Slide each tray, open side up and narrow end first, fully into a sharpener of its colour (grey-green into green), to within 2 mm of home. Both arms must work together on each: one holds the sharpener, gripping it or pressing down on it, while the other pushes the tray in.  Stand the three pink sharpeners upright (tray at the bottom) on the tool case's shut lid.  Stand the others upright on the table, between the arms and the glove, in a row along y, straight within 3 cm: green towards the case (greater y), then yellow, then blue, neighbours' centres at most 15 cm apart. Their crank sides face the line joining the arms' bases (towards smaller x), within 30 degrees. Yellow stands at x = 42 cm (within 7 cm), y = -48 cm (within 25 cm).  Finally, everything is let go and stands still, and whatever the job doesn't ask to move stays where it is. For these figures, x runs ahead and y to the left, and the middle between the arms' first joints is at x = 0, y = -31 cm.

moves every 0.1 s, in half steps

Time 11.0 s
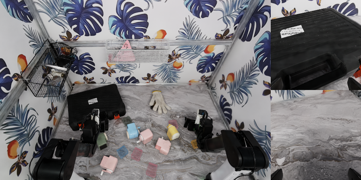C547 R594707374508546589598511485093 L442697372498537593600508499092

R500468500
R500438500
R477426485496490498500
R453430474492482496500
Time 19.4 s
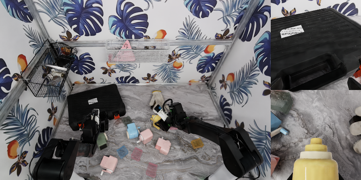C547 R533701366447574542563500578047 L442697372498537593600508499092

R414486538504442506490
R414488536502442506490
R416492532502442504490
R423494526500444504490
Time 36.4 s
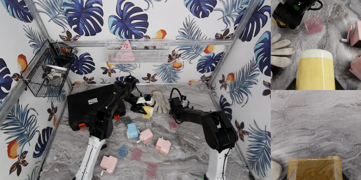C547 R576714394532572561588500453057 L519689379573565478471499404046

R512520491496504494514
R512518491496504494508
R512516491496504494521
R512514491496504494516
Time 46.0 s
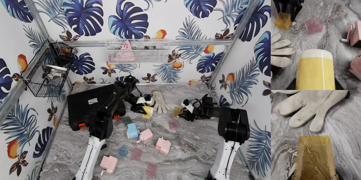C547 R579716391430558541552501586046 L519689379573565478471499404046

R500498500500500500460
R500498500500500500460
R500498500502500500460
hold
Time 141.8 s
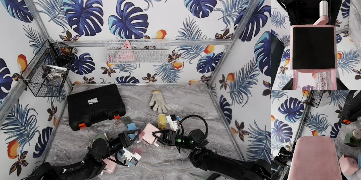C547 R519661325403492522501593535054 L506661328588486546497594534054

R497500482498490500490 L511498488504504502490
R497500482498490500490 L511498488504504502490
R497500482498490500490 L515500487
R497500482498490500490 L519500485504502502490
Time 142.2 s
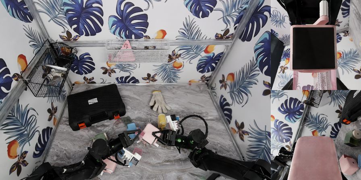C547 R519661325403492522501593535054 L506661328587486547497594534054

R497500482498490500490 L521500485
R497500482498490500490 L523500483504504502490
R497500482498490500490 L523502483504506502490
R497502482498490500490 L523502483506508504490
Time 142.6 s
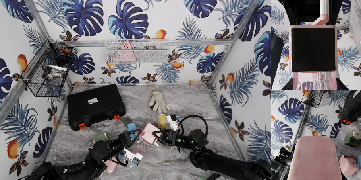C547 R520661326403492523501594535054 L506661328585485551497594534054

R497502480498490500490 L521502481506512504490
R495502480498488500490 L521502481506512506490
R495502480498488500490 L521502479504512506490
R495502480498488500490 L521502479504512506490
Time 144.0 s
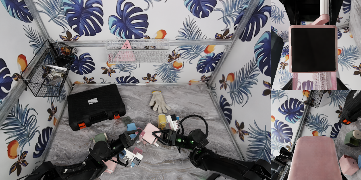C547 R519661325403492522500594535054 L506661328584485551497594533054

R495502480498490500490 L499502480500502504490
R497502484498490500490 L497500484
R499502488498494500490 L497500488500500504490
R500502492 L500500492
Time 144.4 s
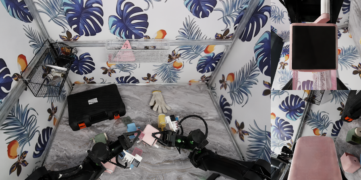C547 R519661324402492519499593536054 L505660326584485552496595532054

R502502494 L502502494
R502502496 L502502496
R502504496 L502502496
R502502496 L504502496
R502502496 L504502496
R502502496 L502502496
R502502496 L504502494
R502504496 L504502494
R502502496 L504502496
R502502496 L504502494
R502502496 L504502494
R502502496 L504502494
R502502496 L506502492
R502502496 L510504490
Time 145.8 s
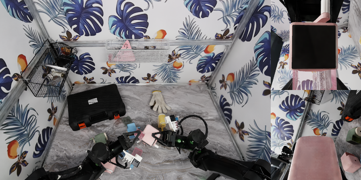C547 R519661324402492519499594535054 L505660326584486553496595532054

R502502496 L513504489
R502502496 L517504489
R502502496 L519504487502504504490
R500502496 L521506483504506504490
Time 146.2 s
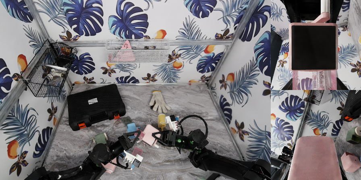C547 R519661324402492519499594534054 L505661326582485555496595531054

R500500494 L525506481504508504490
R500500494 L527506479504510504490
R498500494 L529506477504512506490
R498500492 L529506473504514506490
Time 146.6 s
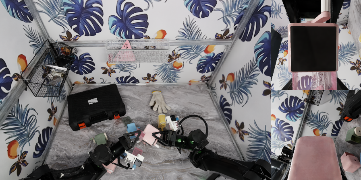C547 R519661324402492520499594533054 L506661327580485558496595531054

R498500492 L529504473504514506490
R496500492 L529504473506516508490
R496500492 L527504473506518508490
R496498492 L527504471506518508490
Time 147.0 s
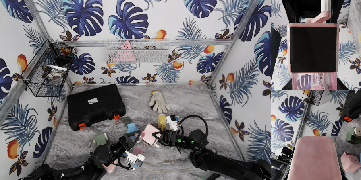C547 R519661324402492520499594533054 L506661327579485559496595530054

R496498492 L527504471506518508490
R496500492 L527504473506518508490
R496500492 L527504473506520508490
R496498492 L527504471506520508490
R496498492 L527504471506520508490
R496498492 L527504471506520508490
R496500492 L527504471506520508490
R496498492 L527504471506520508490
R496498492 L527504473506520508490
R496498492 L529504473506522508490
R496500492 L529504473506526510490
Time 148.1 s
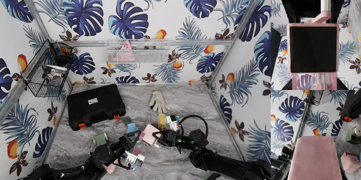C547 R519661324402492520499594533054 L506661327579485559496595530054

R496498492 L529504471506528510490
R496498492 L531504471505530512490
R496498492 L533504472505530512490
R496498494 L535506470503530512490
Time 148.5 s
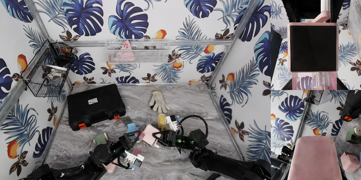C547 R519661324402492520499594534054 L506661327581485557496595531054

R496498494 L538506468503528512490
R496498494 L540506468504526510490
R496498494 L542506466504524510490
R496498494 L542508464504522510490
R496498494 L542508464504522510490
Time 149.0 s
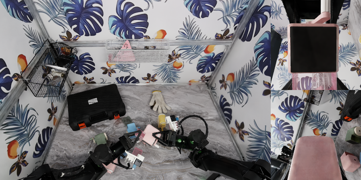C547 R519661324402492520499594534054 L506661327581485557496595531054

R496498494 L540508468504522510490
R496498494 L538506468506524510490
R496498494 L538506468506526510490
R496498494 L538506468506526510490
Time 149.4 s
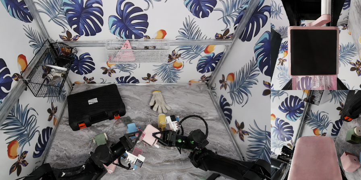C547 R519661324402492520499594534054 L506661326581485557496595531054

R496498494 L538506468506526510490
R496498494 L538506468506526510490
R496498494 L538506466506526510490
R496498492 L536506466506526510490
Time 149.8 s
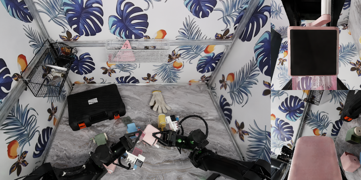C547 R520661324402492520499594534054 L507661327581484557496595531054

R496498492 L536506466505526512490
R496498494 L536506466505526512490
R496498494 L536506466505526512490
R496498492 L536506466505526512490
R496498492 L500500500500500500490
R496498494
R496498494
R496498492
R496498492 L502500496502502502509
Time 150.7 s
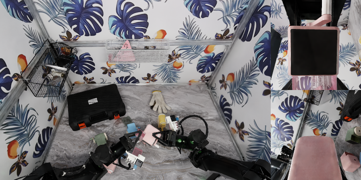C547 R520661324402492520499594534054 L506661327581485557497595530054

R496498494 L500500496
R496498494 L502502494
R496498492 L502502490
R496498494 L507504488
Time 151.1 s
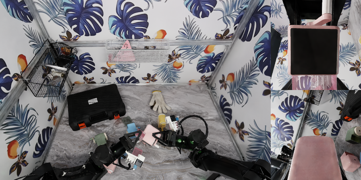C547 R519661324402492520499594534054 L506661327580484557497595530054

R496498494 L511504488
R498498494 L515504487
R498498494 L519506485504504504500
R498498494 L521506483504506504500
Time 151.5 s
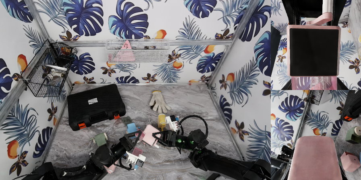C547 R519661324402492519499594534054 L506661327578484560497596529055

R498498494 L525506479504508506500
R498498494 L523506479504512506500
R498498494 L523506479504514508500
R498498494 L523506477506514508500
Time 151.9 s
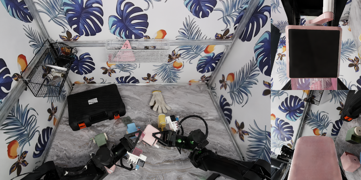C547 R519661324402492520499594534054 L506661327576483562498596529055

R498498494 L523506477506516508500
R498498494 L523506477506516508500
R498498494 L523506477506516508500
R498498494 L523506477506516508500
R498498494 L523506477506516508500
R498498494 L523506477506516508500
R498498494 L523506477506516508500
R498498494 L523506477506516508500
R498498494 L523506477506516508500
R498498494 L523506477506516508500
R498498494 L515504483506516506500
R498498494 L509500488508514504500
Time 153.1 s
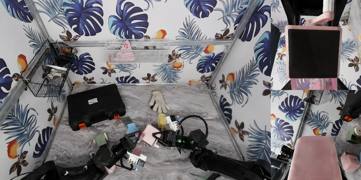C547 R519661324402492520499594534054 L506661327576483563498596529055

R498498494 L507500488508514504500
R498498494 L507500486510528508500
R498498494 L507500486511540513500
R498498494 L511500483509552518500
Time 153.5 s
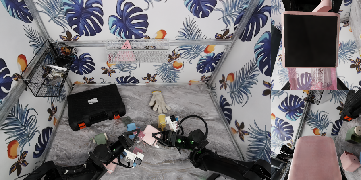C547 R519661323402492519499594534054 L504661329579483558498595530055

R498498496 L521500471509564522500
L530500461509572524500
L532498457507574526500
L532500453507574524500
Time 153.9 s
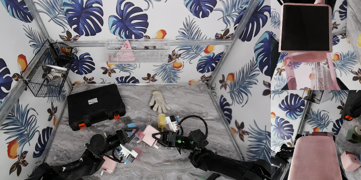C547 R519661323402492518499594535054 L503661331591490541496595531055

L530502451507574524500
L530504449507570522500
L529506445507564520500
L531508441507556516500
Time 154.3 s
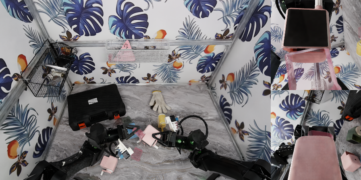C547 R519661323402492518499594535054 L504661332597497524495595532055

L531508439505548512500
L533506438506542508500
L533504440506540506500
R500496502 L533502440508538504500
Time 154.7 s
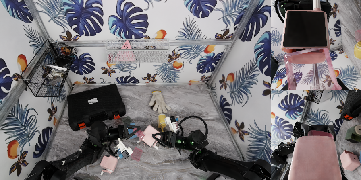C547 R519662323402493518499594534054 L504662332598500521493595531055

R500494502 L533500440508538502500
R500492502 L533500440508536502500
R498492502 L531498439508536502500
R498490502 L531496439508536502500
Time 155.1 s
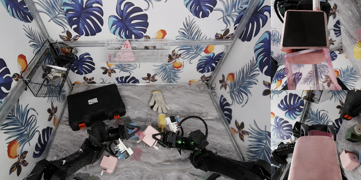C547 R519662323402493518500594534054 L505662332598501521493595531055

R498490502 L531496439508536502500
R498490504 L531496439508536502500
R498490504 L531496439508536502500
R498490504 L529496439508536502500
R498490504 L529496439508538502500
R498490504 L529498439508538502500
R498490504 L529496439508538502500
R498490504 L529496439508538502500
R498492504 L529496439508538502500
R498490504 L529496439508538502500
R498490504 L500500500500500500500
R498490504
R498490504 L502500496
R498490504 L504500492
R498490504 L504498492500504500506
R498490504 L504498490
R498490504 L503494488
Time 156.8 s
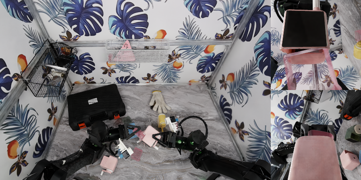C547 R519662323402493518500594534054 L505662332598501521493595531055

R498490504 L501492488
R498490504 L499490486
R498492504 L497490486
R500494504 L491490486
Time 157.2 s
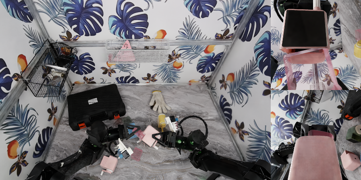C547 R519661323402492518499594535054 L504661331597501523492595531055

R500498504 L487492487500506500500
R502500504 L489496487500508500500
R504504504 L486500489500508502500
R504506504 L484500491502508502500
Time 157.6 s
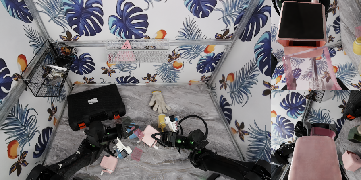C547 R518660321402492515498593536054 L501661334596501527491595528055

R504506506 L487498485504512502500
R505508516496508498490 L495488470508520500500
R512506541494522500490 L508486450510532498500
R512506547494526500490 L519482441510536498500
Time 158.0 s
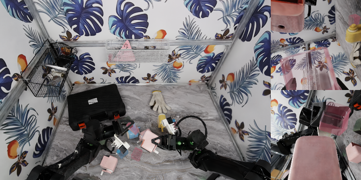C547 R517660317400492505495593537054 L497662339593503537487596524054

R510506545494526500490 L523482435512540499500
R508506540494524500490 L525482435512540499500
R506506534494522500490 L525480435514540499500
R505506528494516500490 L525480435514540499500
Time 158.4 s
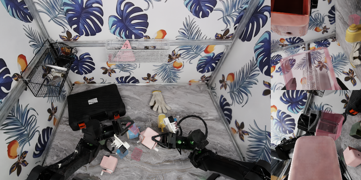C547 R518660320401492512497593536054 L497662339593503536487596524054

R503504518496512500490 L525482437514538499500
R502502510498508500490 L521482443512534499500
R500502504 L516486451510530498500
L512490461508524500500
